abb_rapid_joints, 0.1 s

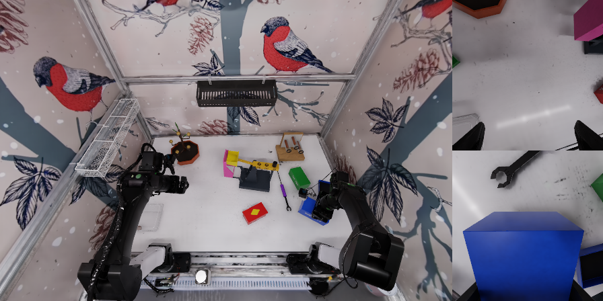R joints -20 72 45 -58 -7 -79, 203 -355 78, 13 8 -99, 86 -51 7, 70. L joints -1 65 66 -66 14 3, 255 260 217, 42 -23 -88, -16 -97 18, 89. Camera -121 34 899, 64 2 -77, 1 -100 -2
T_ROB_R: MoveAbsJ [-19.9,72.1,45.2,-57.8,-7.0,-79.2], vmax, fine, tool0;
T_ROB_R: g_MoveTo 69.6;
T_ROB_L: MoveAbsJ [-1.3,64.9,66.4,-65.9,14.0,3.1], vmax, fine, tool0;
T_ROB_L: g_MoveTo 88.9;

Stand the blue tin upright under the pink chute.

T_ROB_R: MoveAbsJ [-5.0,63.3,42.6,-44.8,-8.9,-64.6], vmax, fine, tool0;
T_ROB_R: g_MoveTo 59.0;
T_ROB_L: MoveAbsJ [-6.5,74.3,73.7,-75.4,22.5,-13.4], vmax, fine, tool0;
T_ROB_L: g_MoveTo 89.7;
